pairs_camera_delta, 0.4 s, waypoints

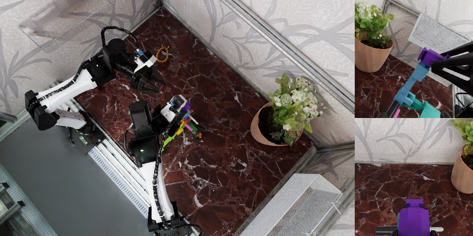R 13 -27 811, 65 -45 61, 68 71 -20, 25. L -65 -117 838, 87 50 -1, -41 71 -57, 45. Camera 1166, 0 -21 -98

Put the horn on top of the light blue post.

R: position x=-12 y=+8 z=-2 rotation rx=+1.5 ry=+0.5 rz=-1.4 grip=-25 | L: position x=+0 y=+0 z=+0 grip=+1
